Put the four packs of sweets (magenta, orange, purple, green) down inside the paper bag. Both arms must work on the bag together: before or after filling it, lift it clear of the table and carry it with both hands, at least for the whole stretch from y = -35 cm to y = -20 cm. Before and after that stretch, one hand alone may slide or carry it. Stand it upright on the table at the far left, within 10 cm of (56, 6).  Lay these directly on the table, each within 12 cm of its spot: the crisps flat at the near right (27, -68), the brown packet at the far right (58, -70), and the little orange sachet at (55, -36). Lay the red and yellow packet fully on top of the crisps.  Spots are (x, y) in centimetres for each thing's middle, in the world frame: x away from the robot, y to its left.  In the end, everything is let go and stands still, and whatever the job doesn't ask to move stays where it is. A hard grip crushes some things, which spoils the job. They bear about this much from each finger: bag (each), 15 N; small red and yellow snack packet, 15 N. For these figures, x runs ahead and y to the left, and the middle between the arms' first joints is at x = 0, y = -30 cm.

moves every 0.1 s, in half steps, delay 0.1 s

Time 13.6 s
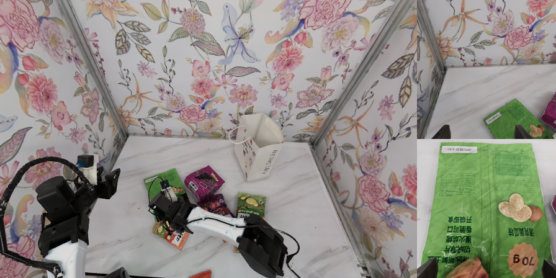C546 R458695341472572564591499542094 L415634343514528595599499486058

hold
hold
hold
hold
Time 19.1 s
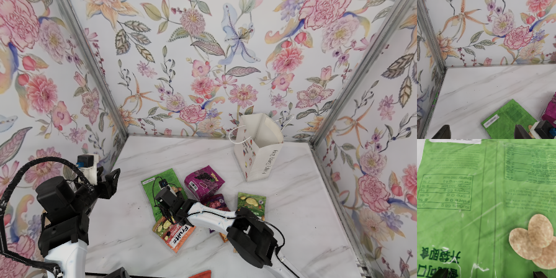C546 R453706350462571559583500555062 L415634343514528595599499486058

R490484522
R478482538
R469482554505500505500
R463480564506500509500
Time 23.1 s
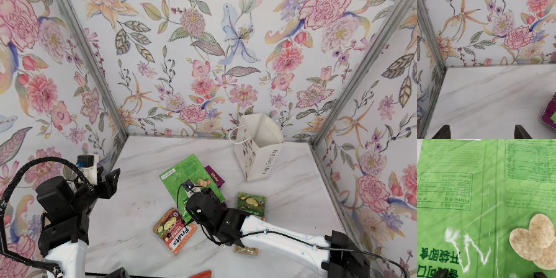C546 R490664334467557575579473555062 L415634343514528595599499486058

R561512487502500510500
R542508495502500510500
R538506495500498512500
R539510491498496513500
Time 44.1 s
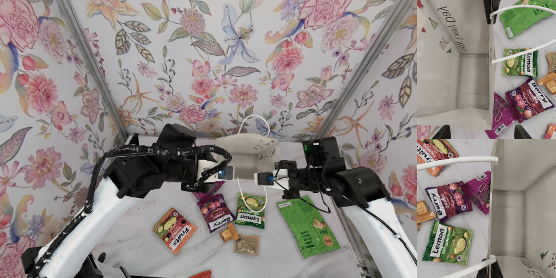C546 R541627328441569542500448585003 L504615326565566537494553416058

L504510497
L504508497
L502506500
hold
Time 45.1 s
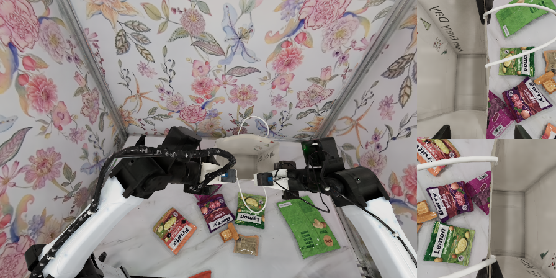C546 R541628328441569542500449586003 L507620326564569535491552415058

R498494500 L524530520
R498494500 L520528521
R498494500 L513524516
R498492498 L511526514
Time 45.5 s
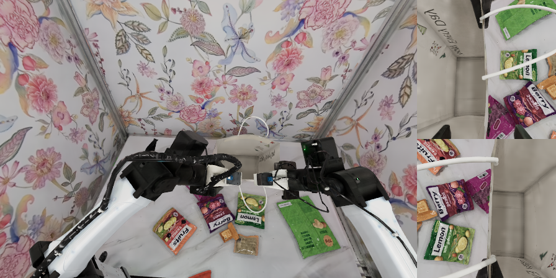C546 R541628328442570542500449586003 L510622327565567535491553416058

R496494499 L511530514
R498494498 L511534514
R498494498 L511536514496496503500
R498492498 L510536512497496505500
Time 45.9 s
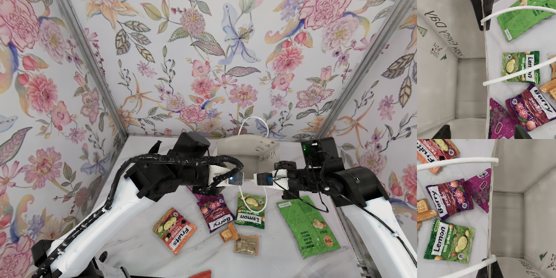C546 R541628328442570542500449586003 L512623328566566536491554416058

R496492499 L506532511495496505460
R496492499 L502530512495494505460
R498494500 L499530508493494505466
R498492500 L495532507493496505487
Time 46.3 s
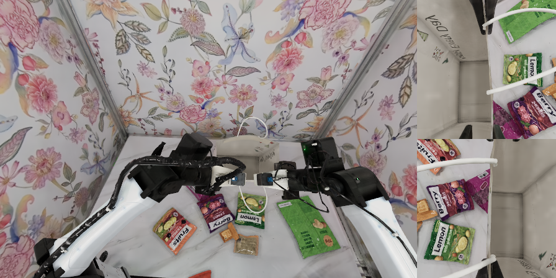C546 R541628328442570542500448586004 L513624328567565536491555417011

R498494500 L495528509493494505495
L496524511495494505500
L495520509497496505500
L495518507497496505500
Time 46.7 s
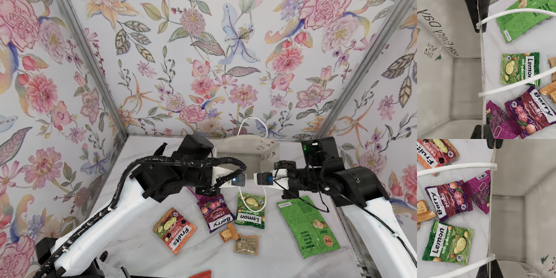C546 R541628328441569542500448585003 L513625328566566535491553416004

L495516505
L495512505
L494508503
L496506501
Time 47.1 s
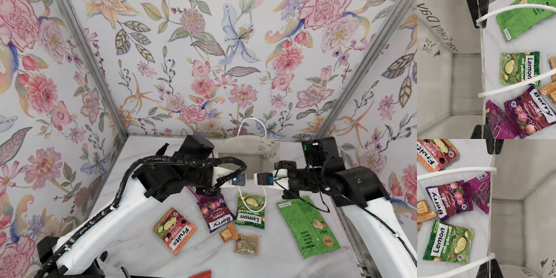C546 R541627328441569542500448585003 L514627329565567535492553415003

L496504499
L496502499
L496502499
L496502499
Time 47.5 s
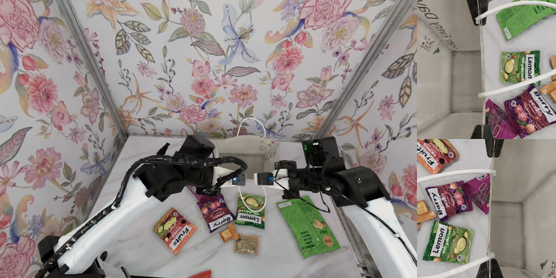C546 R541627328441569542500448585003 L513627329565567535492552415003

L496502499
L496500499
hold
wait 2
R502502502
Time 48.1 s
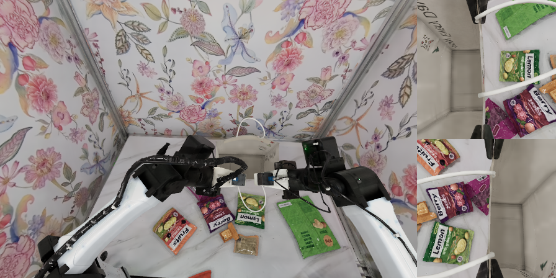C546 R541627327440569542500448585003 L513627329564568535492552415003

R502502502
R502502502
R474502505 L469498499
R444502506 L440498503
R420502508 L413498501
R436500507 L431492500
R441496509 L435486499506504497500
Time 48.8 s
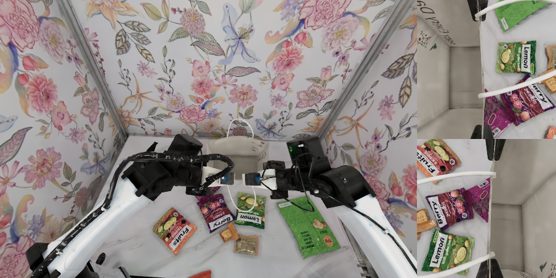C546 R529628328440569540499449586003 L502629330562570535492549413003

R438496507502506500500 L434486504507506495500
R424498509502506498500 L418488504507504495500
R441498509 L435488499508504497500
R443496508502506498500 L437486501508504497500
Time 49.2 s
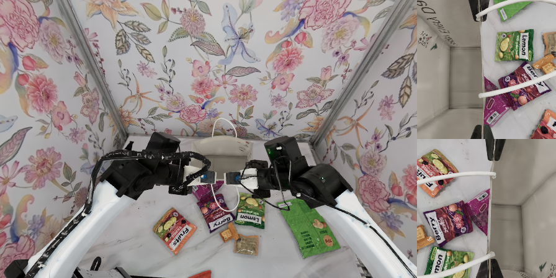C546 R517628329440569540499449586003 L490629330563570534493549413003

R440498507502506498500 L438486503509506496500
R426500509503506495500 L421488504508506497500
R445500508504504497500 L439488501509506496500
R445500508503504495500 L441488500509506496500
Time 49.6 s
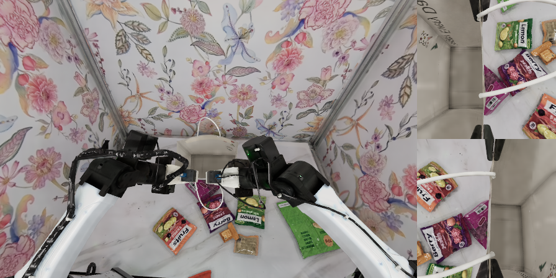C546 R505628329439568541500449586003 L478628331563570534494548413003

R442500506503504495500 L437488501509508496500
R430500508503506495500 L425488503509506496500
R446502506501504496500 L441488500510508498500
R458500505503506495500 L453484500512508498500
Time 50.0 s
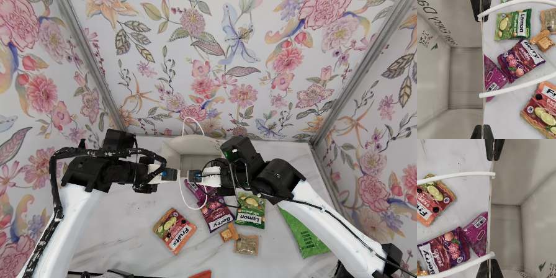C546 R494628330440569540499449586003 L466629331563570534495547412003

R467498506503506495500 L462482503512508498500
R469498508505506495500 L464482504512508498500
R477500508503506495500 L470484505512508498500
R485500509503506493500 L479486506512508498500
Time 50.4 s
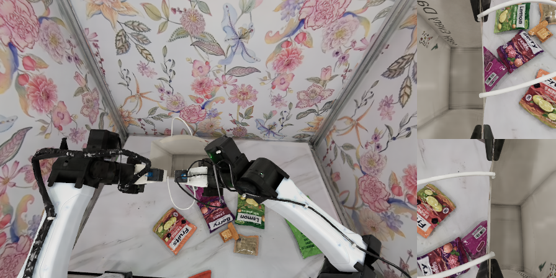C546 R486628330439568540499449586003 L459629331563570534494548413003

R490500510503506493500 L485484507512508498500
R494500509505506493500 L487484506512508498500
R494502509505506495500 L489484508512506498500
R494502509503506495500 L489484508510506498500
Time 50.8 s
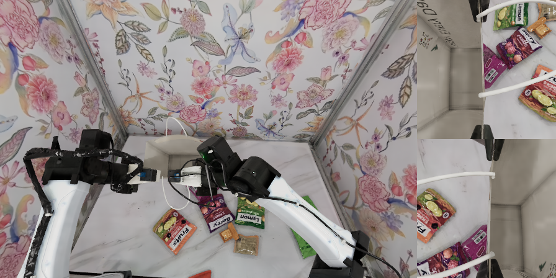C546 R483628330439569540499449586003 L455629331564570534494548413003

R492500510503506495500 L487484508512506498500
R496500511505506495500 L492484510512506498500
R501502508505506493500 L497486509512506498500
R508502509505506493500 L504484509512506498500
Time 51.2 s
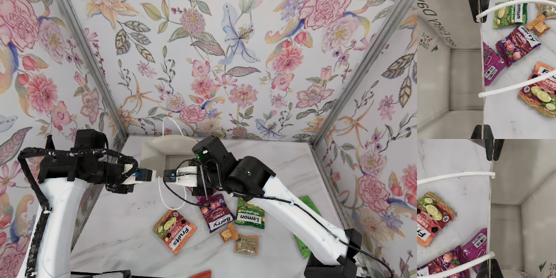C546 R481628330439569539499450586003 L453629331564570533493548412003

R510502510505506495500 L506484509512504498500
R510502510505506495500 L504484511512504498500
R510502510505506495500 L504484509512504498500
R508502511505506495500 L504484509512504498500
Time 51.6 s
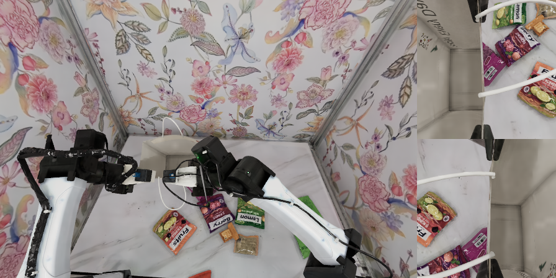C546 R481628330439569540499449586003 L453629331564569533493548413003

R508502509503506495500 L504486509510502498500
R507504507503504495500 L505486507508502499500
R507506503 L505490505506502497500
R506508501 L505492503
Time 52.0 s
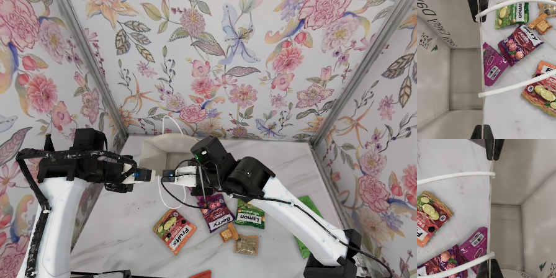C546 R481627330440568543500447585003 L453627332564568535492551415003

R506510499 L504494499
R506510497 L504496499
R506510497 L504496499
R504510497 L504496497
R504510497 L504496497
R504510497 L504496497
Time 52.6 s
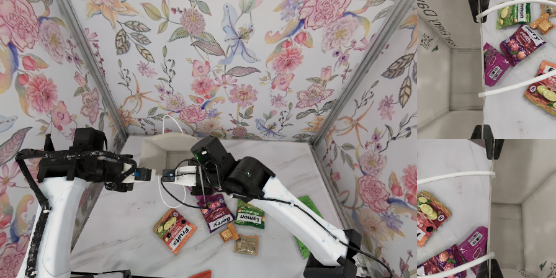C546 R481627331441568543501447585003 L453627333564568535492552415003

R504510497 L504498497
R504510497
R502508498
R502508498
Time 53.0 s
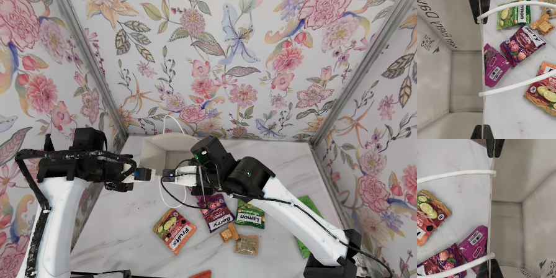C546 R481627331441568543501447585003 L453627333565567535492552415003

R501508496
R502506498
R500504498
R500502498
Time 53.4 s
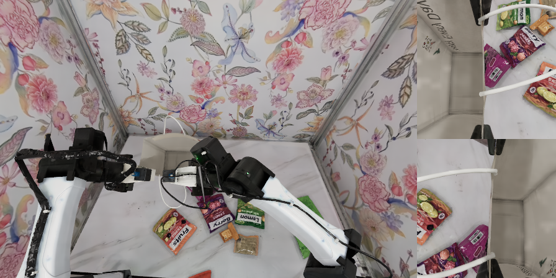C546 R481628331442569543500447585003 L454627332565567535492552415003

hold
hold
R500502498498498500525
R500502498498498500525
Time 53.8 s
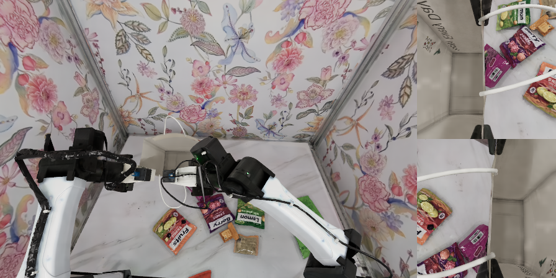C546 R482628330443570543499448585013 L454627332565567535492552415003

R496496501500500502515
R490490502501500506500
R489488504503500508500
R489488504503500508500
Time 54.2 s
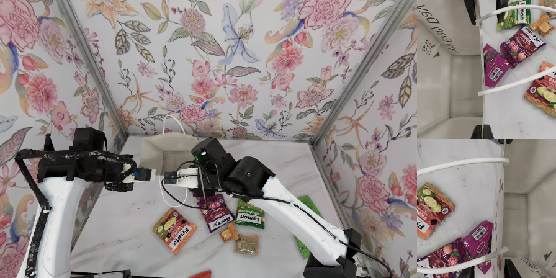C546 R483630330444572542498449586028 L454627333565567535492552415003

R488466490503500508500
R488446476503500506500
R506424466 L496500503495486497500
R522424462 L493500507491472494500
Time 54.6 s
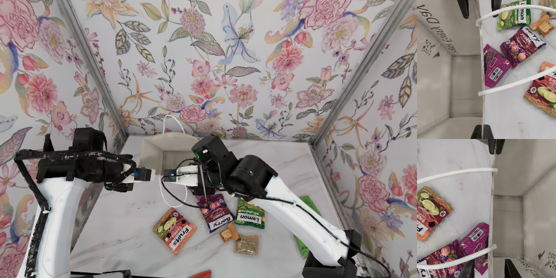C546 R482621329440567544501445584028 L454627332565567536493552415003

R527464471495502495500 L493502507491474495500
R539498481484514493540 L488500514489468496500
R546526486476524490540 L487504521487462494500
R556534494472538493522 L486506527484454493500
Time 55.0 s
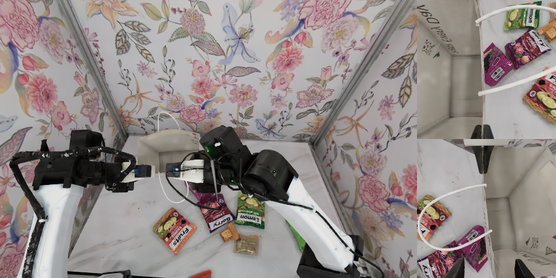C546 R486614325441567544503448585067 L453626333563566542508548413003

R562528497471546497500 L485504531484450493500
R567530502471550499500 L484498537484448493500
R572528505474552501500 L483496544486446492500
R573534511474554501500 L482498548484446493500
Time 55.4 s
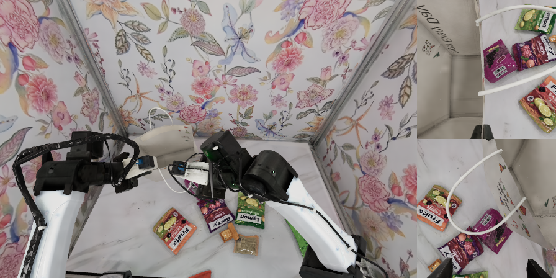C546 R494620325452576544520460590067 L453625336556566549529540413003

R570538514474556501500 L480496550486444492500
R566546517474556501500 L477494555487444494500
R564552517476556500500 L474492559487444494500
R564556517476554500500 L473488568489442494500
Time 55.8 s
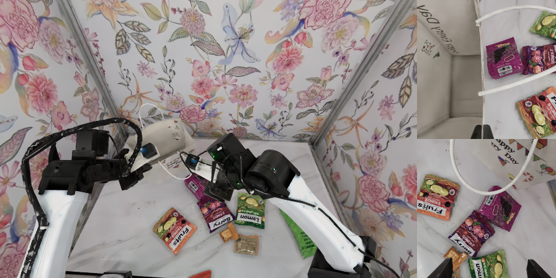C546 R503629327465583543542472587067 L452625340547569555550530419003

R562554519478554502500 L472486570491442494500
R560552520480554503500 L470484572491442494500
R556554520483554505500 L466482573491444494500
R553556521483554505500 L463484576491444495500
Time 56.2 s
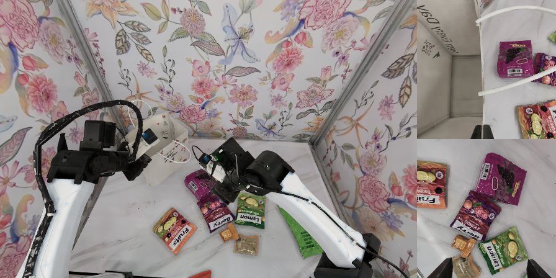C546 R512641330478590538562483577067 L449624348537572559570521432003

R551556521485554505500 L462488574491444495500
R536534518491540506500 L469494552493458497500
R535536514491538506500 L466498551491458497500
R537540516491540506500 L463498553489456498500
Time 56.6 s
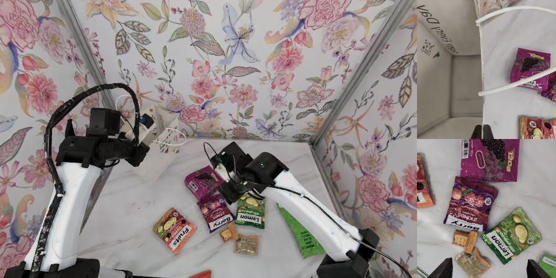C546 R519650333486593533577489563067 L446623357528573562583514446003

R532532511492534503500 L466496549494464499500
R534540510489536504500 L463506553492460499500
R534546510487540504500 L458512552487458498500
R528542507488532502500 L464506547492464501500
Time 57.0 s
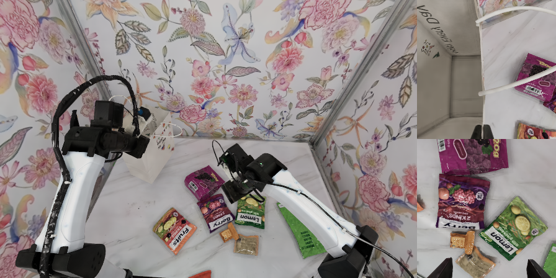C546 R525658334491595529587493548067 L444622363521576562591508460003

R534548508486536502500 L460514550492464499500
R532558509484538503500 L455522545488460500500
R527552505486532500500 L458514540492468501500
R532558507484536499500 L459532542492464501500
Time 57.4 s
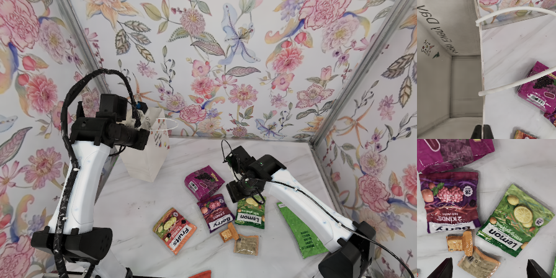C546 R531666335495597523595497532067 L441624370514578561596503473003

R530564507482540499500 L458552540490462502500
R535576504478544500500 L459570542490458500500
R537576504477542498500 L462580547490460500500
R529562501480536500500 L464576549492464501500
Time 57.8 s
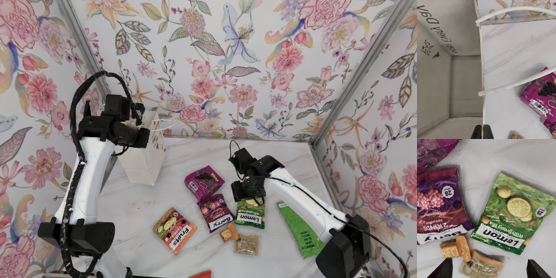C546 R536675337499599515599499514067 L438633372509582556599498487003

R522550500482534499500 L467552544499470504500
R520544497484532499500 L470534538503476506500
R521542494484528499500 L473526531505482507500
R519540491484524499500 L476522527505486507500
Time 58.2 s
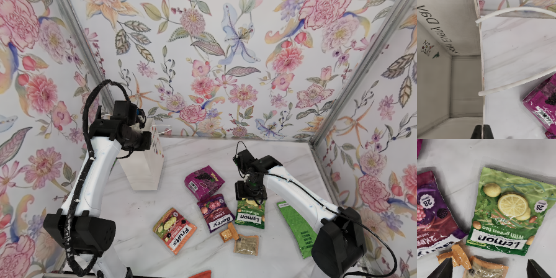C546 R539680337499600509600501498067 L437639375505584554600496497003

R515530491487518498500 L478514522503488508500
R513528492487516496500 L477510520506490509500
R513528492487516496500 L478512516504492509500
R515530491485518497500 L478516516504492509500
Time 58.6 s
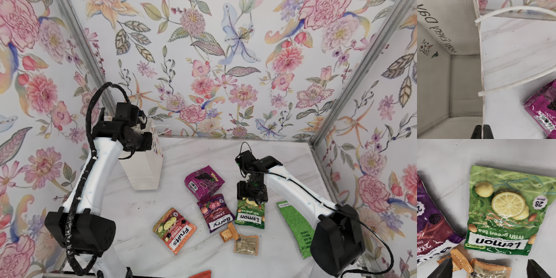C546 R541683338499600506600502490067 L437642377504583555600496499003

R517530491485520497500 L480518512504492509500
R516528489485518497500 L479516508501492508500
R512524488487514496500 L481510505501494508500
R510520486489508496500 L480506503501494508500
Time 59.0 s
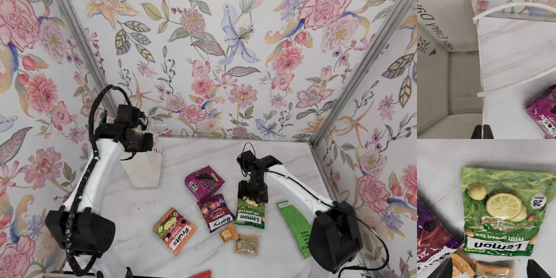C546 R542685338499600503598502482067 L437643378504583556600496499003

R508518486491504495500 L480506503501494508500
R508516486491504495500 L480506503501494508500
R508514488491504495500 L480506503499494508500
R508512488491502495500 L480506503499494508500
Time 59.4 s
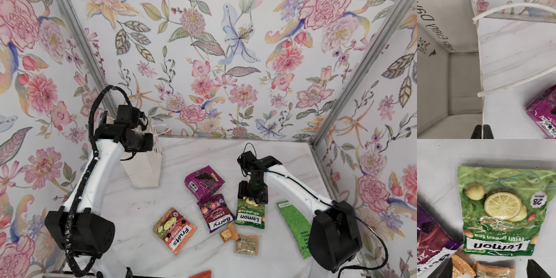C546 R542685338498600502598502481067 L436643378503582557600496499003

R508512488491502495500 L482506501499494508500
R506508491493500495500 L488506502499496506500
R505504493 L492506501
R503500495 L494506501
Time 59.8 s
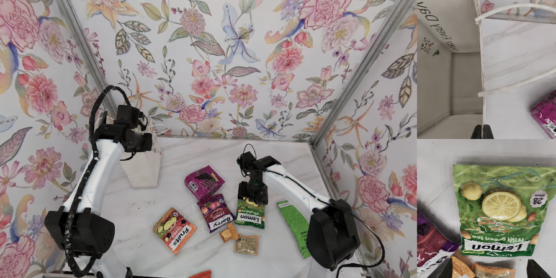C546 R543687337500600499598500480067 L435643378500582557600499501003

L496506501
L498506500
L498506500
L498506500
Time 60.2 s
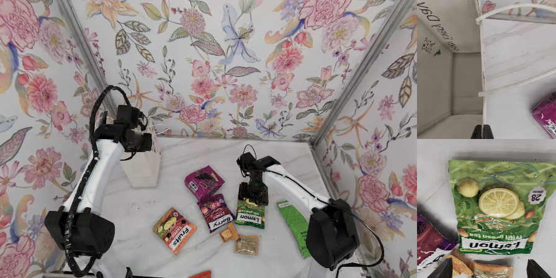C546 R543687336500600498598499480067 L434643378499582557600500502003

R499498504 L498506500
R499498504 L500506498
R499498504 L500506498
R501498504 L500506498
R499498504 L500504498
R499498504 L500504498
R510514525502502502500 L500502498498500498525
R522532545 L500500498498500498525
R521530541 L504496499500502498515
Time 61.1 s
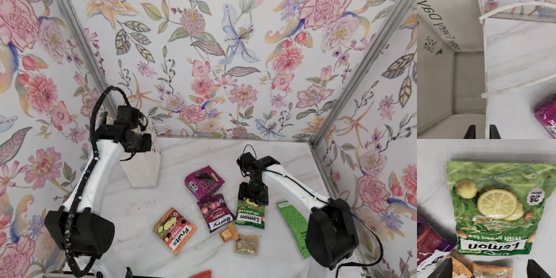C546 R544689338501600497598498479067 L433645378497583556600501503027

R523538547 L510466500
R517538550507498503500 L514438500
R512544543507498503500 L514412487503504495500
R508548531507498503500 L513396471505504495500
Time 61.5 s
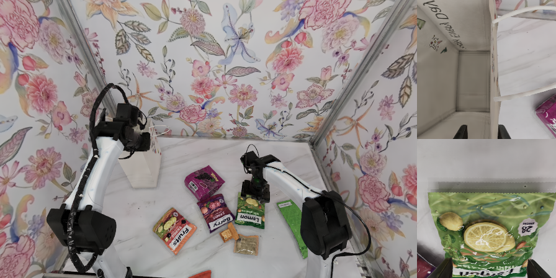C546 R548696344501600497597498477067 L433640379497583556600502504028

R503532518505496503500 L514424465501504496500
R501534506 L500432476508504497522
R500540502 L486438490513504496522
R501544496 L482436501520504497512
